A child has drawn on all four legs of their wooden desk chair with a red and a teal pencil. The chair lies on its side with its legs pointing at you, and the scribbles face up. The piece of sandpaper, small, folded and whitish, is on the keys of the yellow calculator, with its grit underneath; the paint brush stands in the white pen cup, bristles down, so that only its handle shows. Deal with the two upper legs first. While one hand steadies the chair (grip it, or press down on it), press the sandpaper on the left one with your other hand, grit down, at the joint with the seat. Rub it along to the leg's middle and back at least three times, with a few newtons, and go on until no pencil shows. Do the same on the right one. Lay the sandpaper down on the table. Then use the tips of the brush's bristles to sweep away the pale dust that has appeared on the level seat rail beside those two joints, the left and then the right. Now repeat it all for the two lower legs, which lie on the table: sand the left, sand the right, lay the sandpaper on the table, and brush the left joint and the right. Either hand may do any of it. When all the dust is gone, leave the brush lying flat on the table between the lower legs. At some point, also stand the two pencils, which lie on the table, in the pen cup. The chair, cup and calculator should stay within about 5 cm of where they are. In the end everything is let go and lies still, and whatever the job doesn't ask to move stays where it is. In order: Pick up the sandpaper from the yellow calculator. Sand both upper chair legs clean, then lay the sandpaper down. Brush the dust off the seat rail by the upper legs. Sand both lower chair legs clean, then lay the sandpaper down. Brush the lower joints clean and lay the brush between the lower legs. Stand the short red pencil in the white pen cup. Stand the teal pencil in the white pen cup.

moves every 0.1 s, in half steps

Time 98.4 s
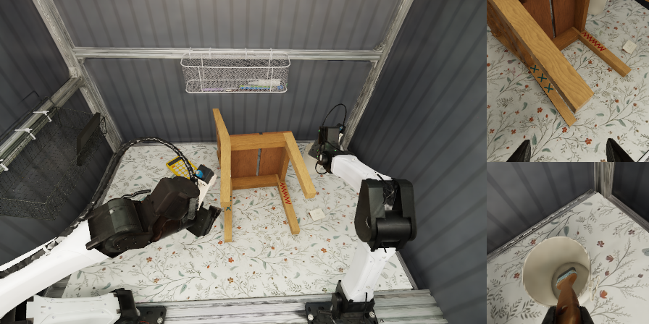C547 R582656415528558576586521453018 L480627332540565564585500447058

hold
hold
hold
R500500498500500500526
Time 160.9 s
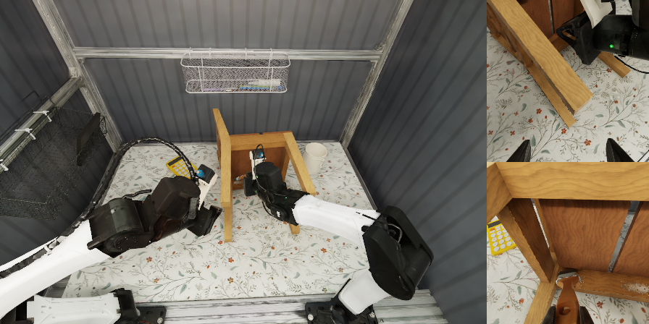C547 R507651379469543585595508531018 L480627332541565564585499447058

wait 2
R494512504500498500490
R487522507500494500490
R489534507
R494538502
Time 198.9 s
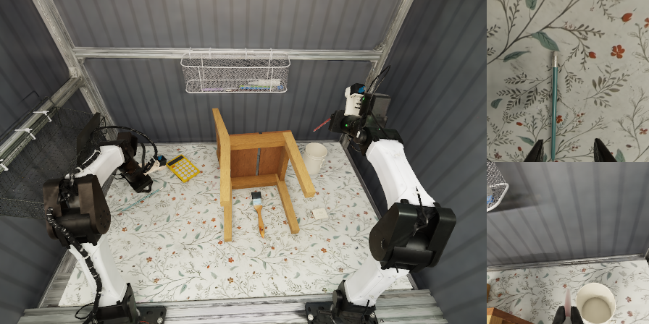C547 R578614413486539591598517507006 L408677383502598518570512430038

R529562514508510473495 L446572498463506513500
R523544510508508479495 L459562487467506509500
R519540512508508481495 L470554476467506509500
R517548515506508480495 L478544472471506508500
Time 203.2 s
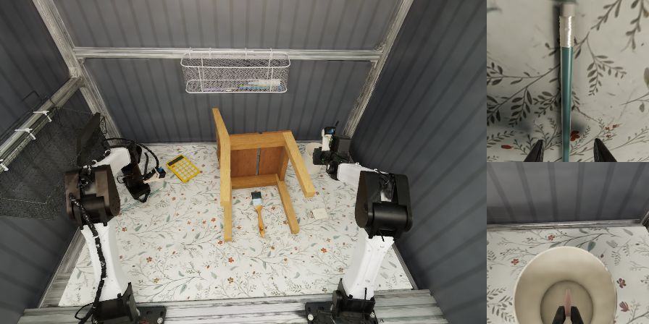C547 R582665425500549587600499501006 L399695382493600496568502426038

L498530500
L498524500500502498494
L500522496498502498494
L500520494496502498465
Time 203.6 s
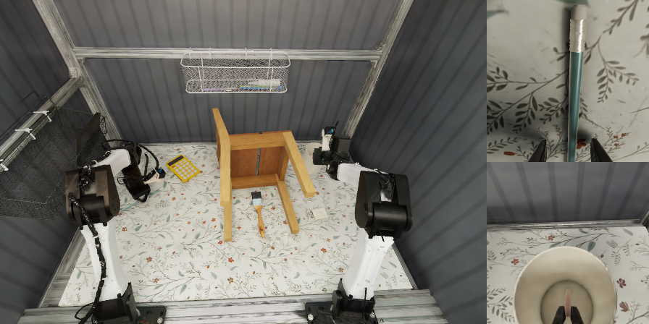C547 R582665425500549587600499501006 L398697383493600498568504427023

L501520490494502500468
L501518490494502500488
L501524486492502499500
L503524486492502497500
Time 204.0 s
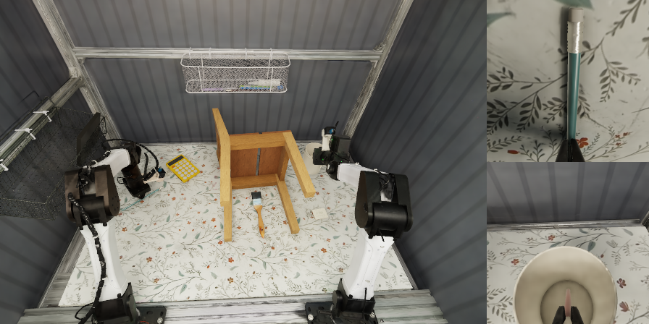C547 R582665425500549587600499501006 L398696384492600499568505427000

L503522486492502497500
L503502486492502497500
L501482486492500499500
L503458486492500499500
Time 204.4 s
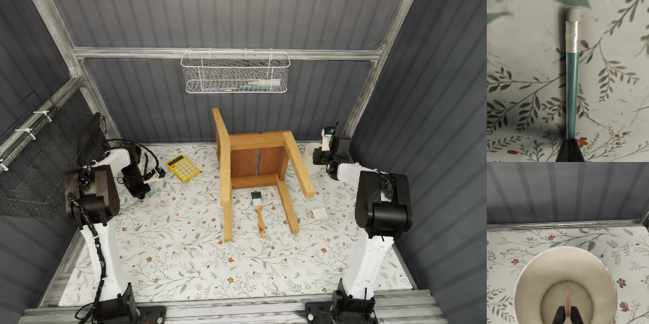C547 R582665425500549587600499501006 L398696383492600499567504426000

L503436486494500500500
L500438496
L500448504
L500458504
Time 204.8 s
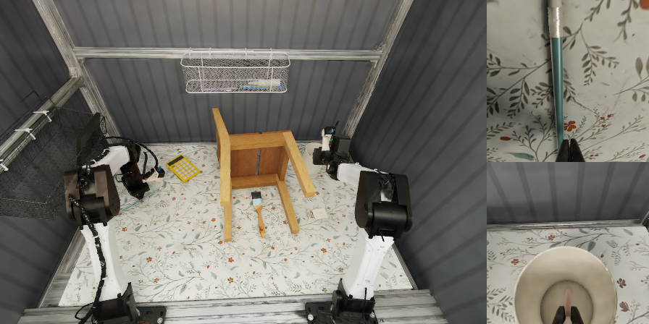C547 R582665425500549587600499501006 L398693381494600493567499426000

L499462508
L497462510508500501500
L497462512508500501500
L497464512508500501500
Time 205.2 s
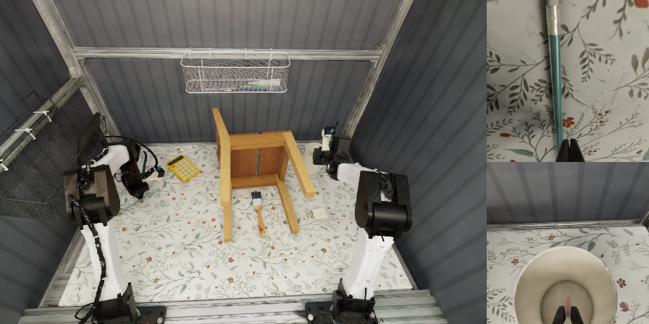C547 R582665425500549587600499501006 L398692381494600493567499426000

L497470510508500501500
L498476504
L500482502
L500490502
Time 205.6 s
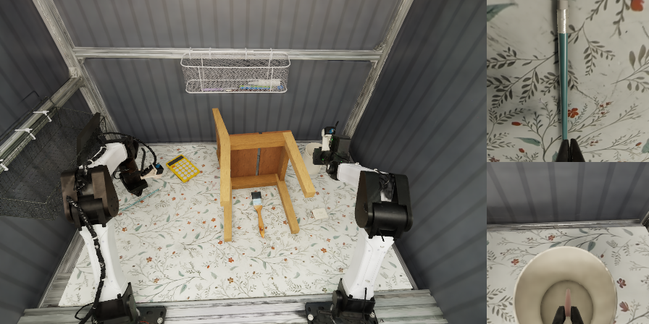C547 R582665425500549587600499501006 L398688382493600496567502426000

hold
L502504500
L502504500
L502504500
L502504500
L502504500
L502504500
L502504500
L502504500
L500504500
L498522500498500500521
L494540500498498500521
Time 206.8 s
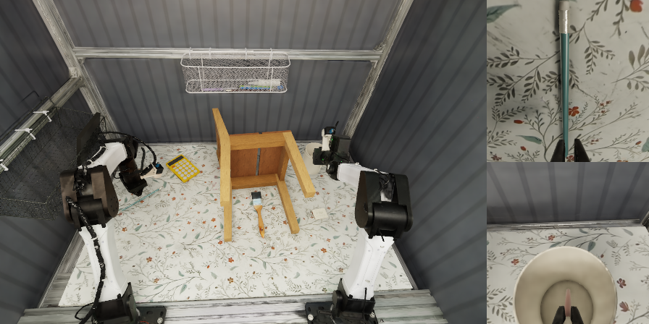C547 R582665425500549587600499501006 L398688382493600497567502426013

L492556499498498500528
L492568495496498500513
L494568496496498500507
L496566498
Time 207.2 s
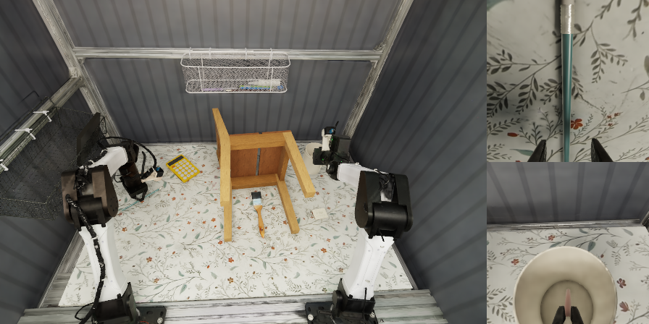C547 R582665425500549587600499501006 L397694382493600497568503427033

L498556496494500500496
L498546496494500498500
L499538492492500497490
L499534490492500497492
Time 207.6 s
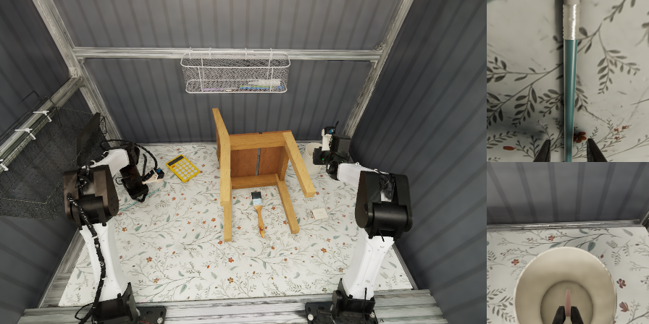C547 R582665425500549587600499501006 L397696382493600497568503427025

L501532490492500497474
L501530490492500497478
L503530490492500497493
L503534488492500497500
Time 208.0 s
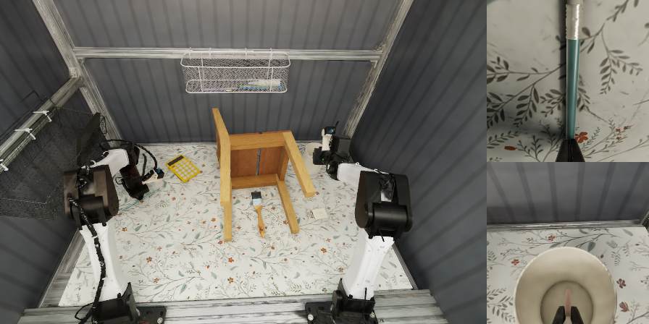C547 R582665425500549587600499501006 L397696382493600498568503427000

L503530488492500497500
L503530488492500497500
L501508490494500500500
L500486494496500500500
L500460496
L500436496
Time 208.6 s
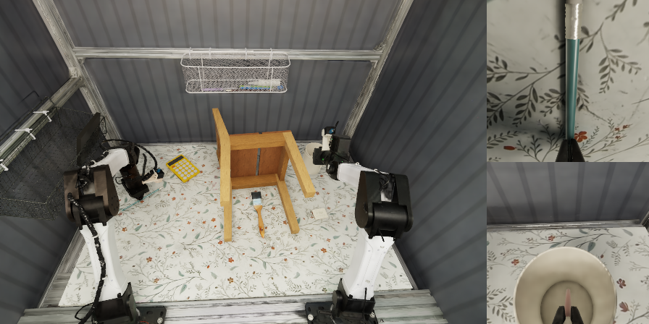C547 R582665425500549587600499501006 L397696382493600496568502427000

L500436496
L500444500
L500460500
L498464502
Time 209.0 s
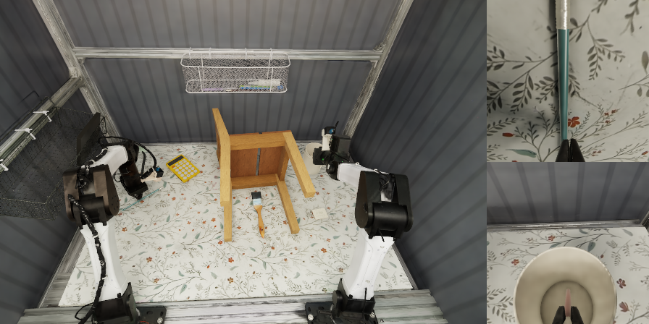C547 R582665425500549587600499501006 L397693381494600493568499427000

L498464506508500503500
L497464508508500503500
L497464510508500503500
L497464510508500503500
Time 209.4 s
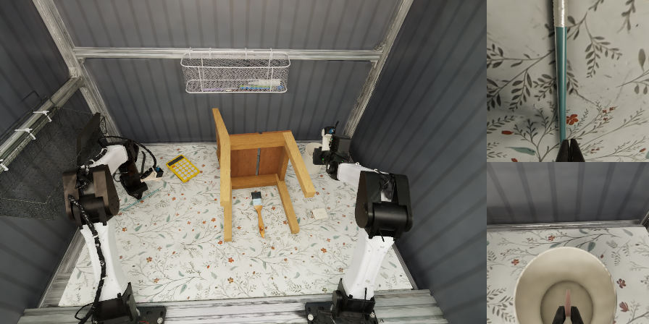C547 R582665425500549587600499501006 L397692381494600493568499427000

L497470510508500503500
L498478504506500502500
L500488502
hold
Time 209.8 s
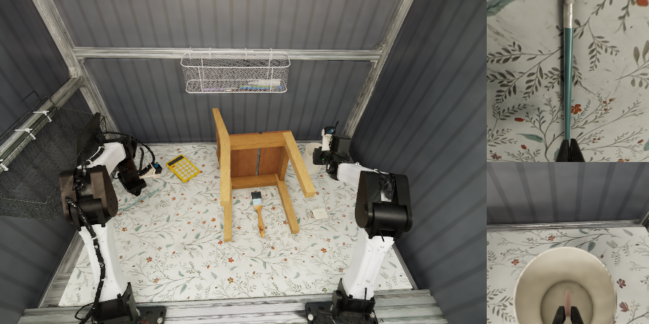C547 R582665425500549587600499501006 L397688382493600496568502427000

hold
L500504500
L500504500
L500504500
L500504500
L500504500
L500504500
L500504500
L500504500
L500520500500500500517
L500534500500500500517
L500538500500500500513
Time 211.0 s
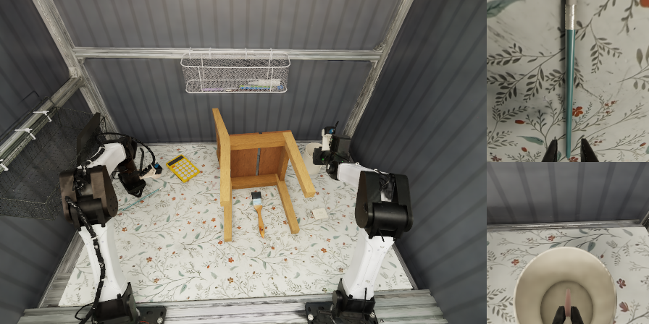C547 R582665425500549587600499501006 L397689382493600497568502427017

L500540498498500498513
L500538502498500498513
L502540500498500498507
L502546496
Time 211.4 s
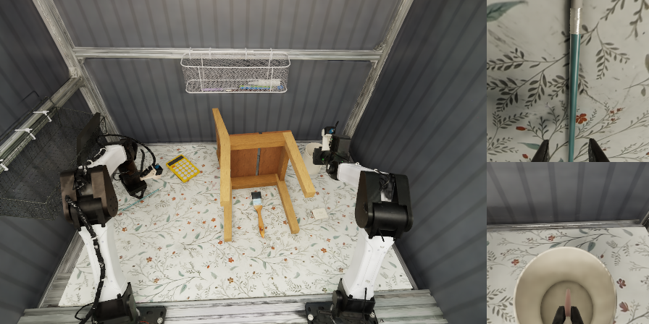C547 R582665425500549587600499501006 L397691383493600498568504427029

L503544492
L502544494
L500544496
L502550494494500500500
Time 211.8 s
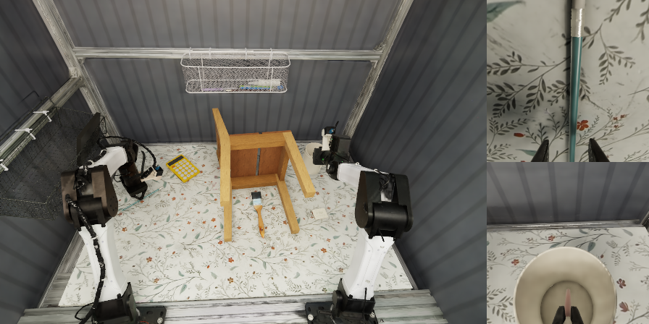C547 R582665425500549587600499501006 L396693383492600499568505427029

L503546492492500499500
L503540490492500497500
L501534492494500498500
L501532492494500498500
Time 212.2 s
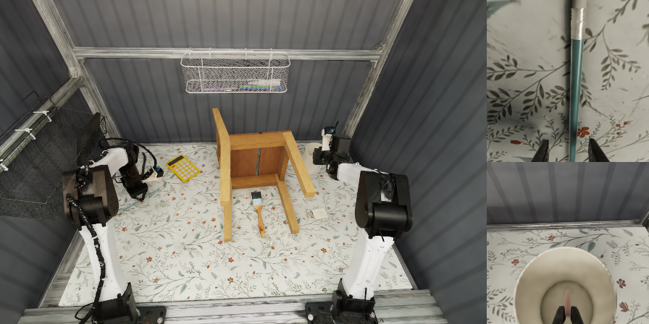C547 R582665425500549587600499501006 L396695383492600499568504427029

L503530492494500500500
L503530490494500500500
L503528490494500500500
L500518494
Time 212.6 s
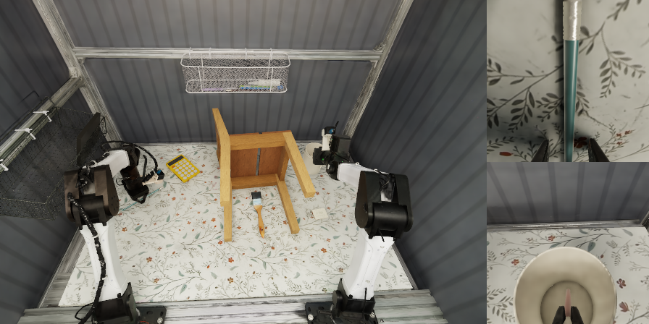C547 R582665425500549587600499501006 L397698382493600497568502427029

L500506500
L500506500
L500506500
L500506500
L500506498
L500506498
L500506498
L500504498
L500504496
L500504498
L502510494496500498500
L503518492494500498500
L503520490494500498494
L503524490492500497494
L503524490494500498491
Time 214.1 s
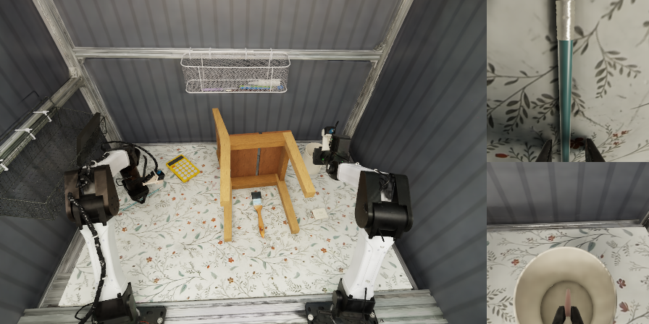C547 R582665425500549587600499501006 L397698381494600496568501427024

L503524490494500498494
L501524490494500500479
L501524490494500500481
L501522492494500500495
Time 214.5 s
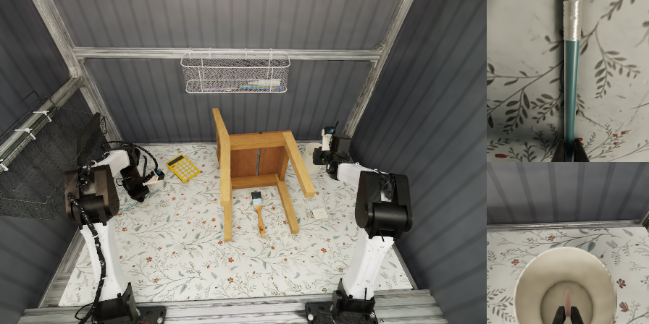C547 R582665425500549587600499501006 L397698381494600496568501427005

L503522490494500500500
L503524490494500500500
L501524490494500500496
L498510496496500500496
L498496500500500500496
L498482500
L498468502
L498446504
L498426504
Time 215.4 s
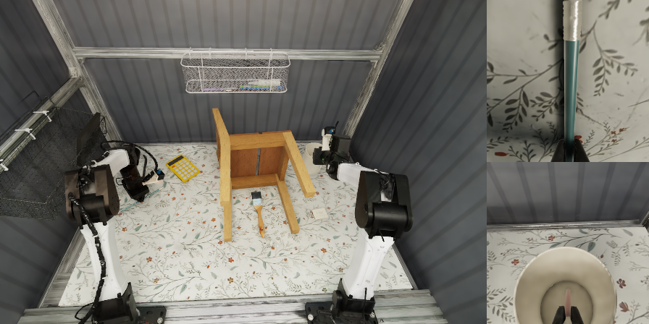C547 R582665425500549587600499501006 L397697381494600495568500427005

L498430504
L498444502
L500456498
L498458502
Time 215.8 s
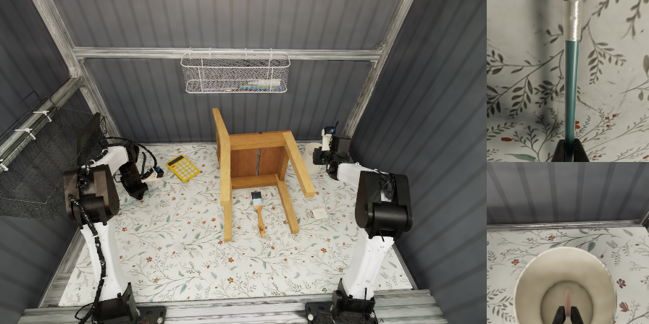C547 R582665425500549587600499501006 L397694381494600493568499427005

L498458506506500502496
L497458508508500503496
L497462508508500503496
L498468504508500503496
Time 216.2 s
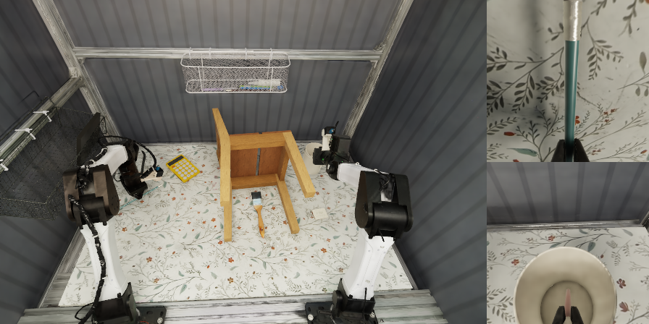C547 R582665425500549587600499501006 L397692381494600493568499427005

L500472506506500502496
L500478506506500500496
L500490504
hold
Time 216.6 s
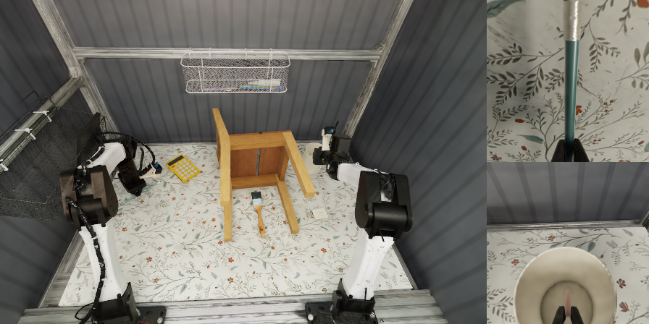C547 R582665425500549587600499501006 L397688382493600496568502427005

L500504498
L500504498
L500504498
hold
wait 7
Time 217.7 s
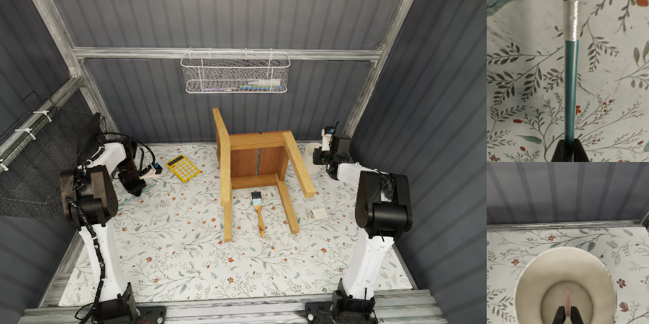C547 R582665425500549587600499501006 L397689382493600496568501427005

hold
hold
R500500500500500500525
R502500500500500500525
R500500500500500500518
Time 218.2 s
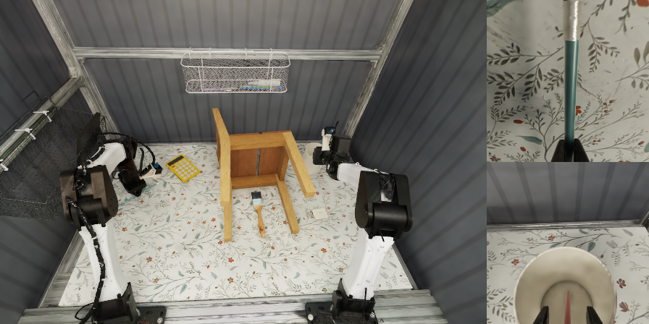C547 R582665425500549587600499501028 L397689382493600496568501427005

hold
hold
hold
R502472496 L520480502508506501496
R500442494 L540462503516510499496
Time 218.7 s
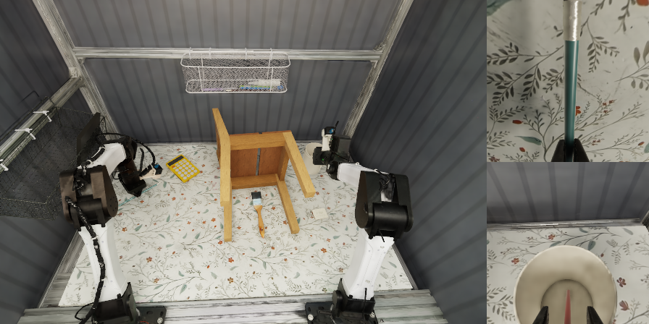C547 R582665424500550586600500501029 L397689381493600496568502426005

R499398492502496498500 L566428507526520498496
R497362492506492496500 L585400519539526495496
R481354480509482491500 L592390523543532491496
R467366467509472485500 L591394521541534489496
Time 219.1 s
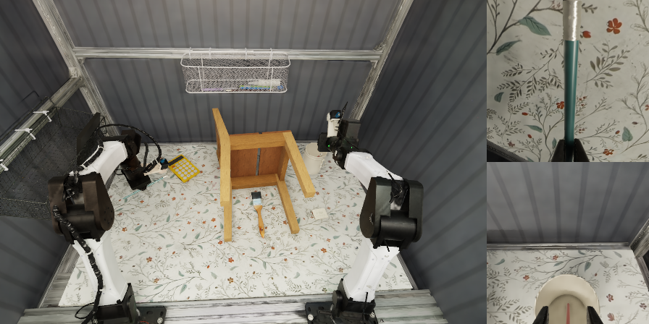C547 R581642423498544590600496504029 L408673381494599514558514420005

R446394454508462481500 L585400521539534487496
R428410446508456479500 L585406519537534487496
R410422443510452479500 L587408517535536485496
R402426440514448479500 L587404519535538485496
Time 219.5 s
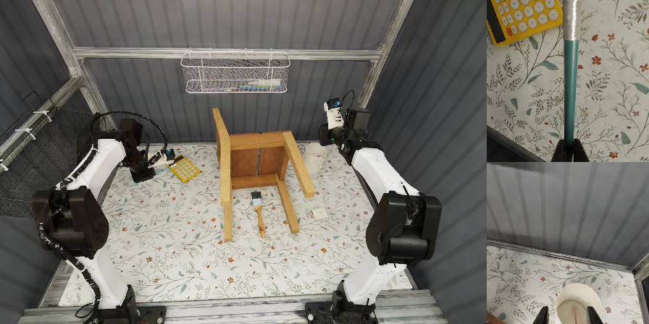C547 R573627417487540591597487520029 L418660382501595530547526416005

R408436445516452481506 L581410518533536485496
R416450447515456483506 L575414520531534484496
R427470454511462485500 L567418521529530484496
R427486456509464487500 L566414523531530484496
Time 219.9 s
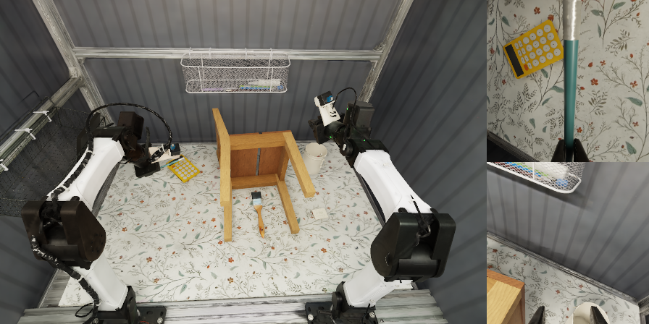C547 R559613408469531590589475539034 L428648382513590541535534413005

R425490454509464487500 L569410522531532484496
R429492456509464489500 L567414519531530484496
R427486454511464491500 L569410518531532482496
R426484452513464491500 L569410516530532482496
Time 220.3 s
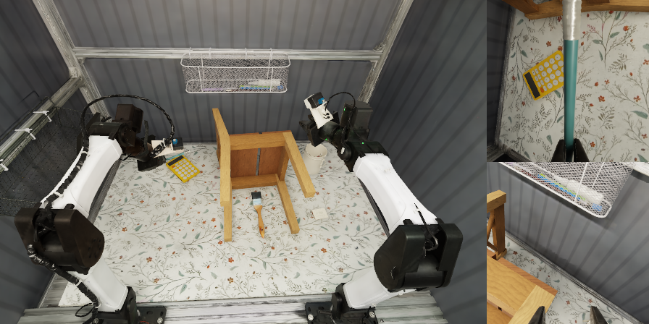C547 R550609402458527586581468550034 L434640383522585547527541413005

R427488454513466493500 L567412515529532484496
R425486454515464493505 L569412514528532482496
R425484454517464493505 L572416508528534482496
R429484458517466493500 L568418505526532482496
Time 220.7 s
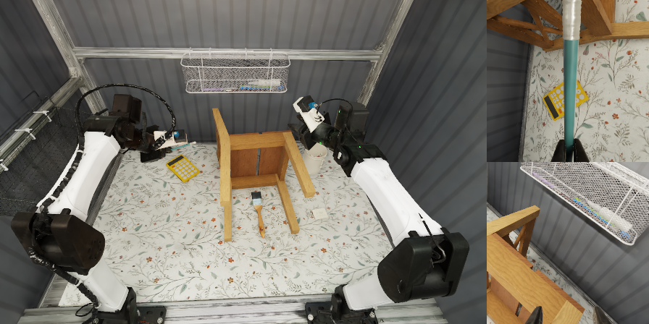C547 R538604394443523579569461561038 L443628385535577554517551416005

R425482456518464495500 L572420504524534482496
R425480454520464498500 L574418504526534482496
R429484456518466497500 L570424504523534484496
R427484454518464497500 L572434502519534483496
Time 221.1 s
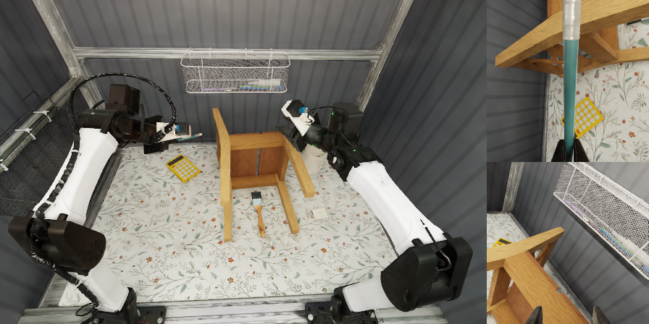C547 R526600387431517570558454568038 L450616384547568557509560421005

R425482454518464497500 L574438504518536481496
R429484456518466499500 L572450506515534483496
R427484454518466499500 L578458504513536483496
R428482452520464502500 L582460501513536483496
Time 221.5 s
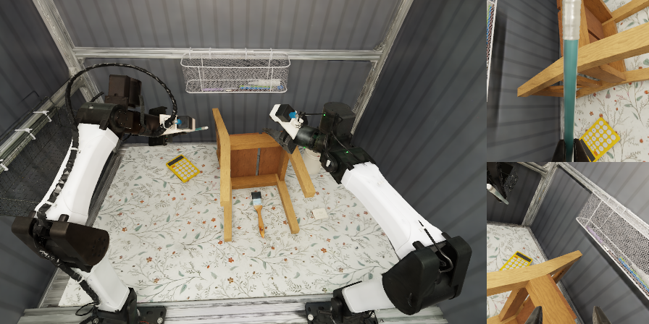C547 R515597380420511559546448572038 L458607384559559555502567426005

R431484454518466501500 L578460500513534483496
R433484457518466501500 L570468498511530485496
R439488461516470501500 L562476501511526487496
R444490467514472503500 L556482504509522489496
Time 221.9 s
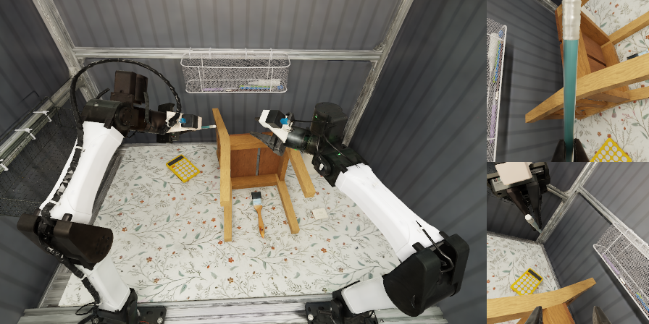C547 R505593372411506546535442574038 L466603381568554550497570429005

R452494476512476503500 L550484508509518489496
R463498487508482501500 L541488511509514491496
R466504493506486500500 L531490513507512491496
R470506498504488500500 L525492512505510492496
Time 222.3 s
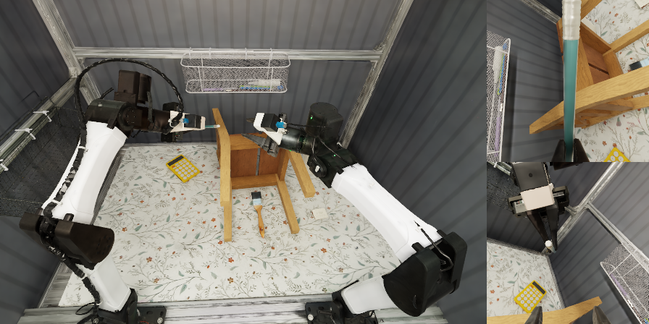C547 R500591368408503539529439574038 L469602381571551548495572430005

R472506500504488500500 L523496512504508494496
R474506502504490500500 L521498512502508494496
R474506502504490500500 L521498512502508494496
R474506500502490500500 L519498512502506496496
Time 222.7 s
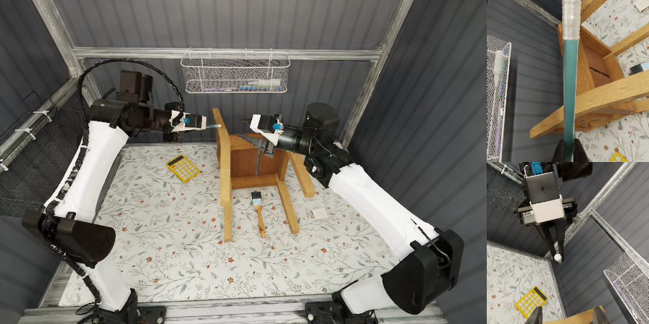C547 R497590367406501535527438574038 L471602382573550547495572431005

R474506500502490500500 L513496507
R480508504502492500500 L506492502
R485510509 L500492500
R489512511 L498494500
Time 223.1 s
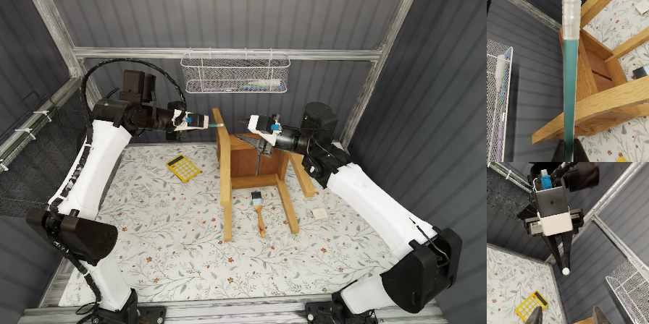C547 R496589366405500532525437573038 L472601383574549546494573432005

R489512511
R489512511
R489514511
R491512509
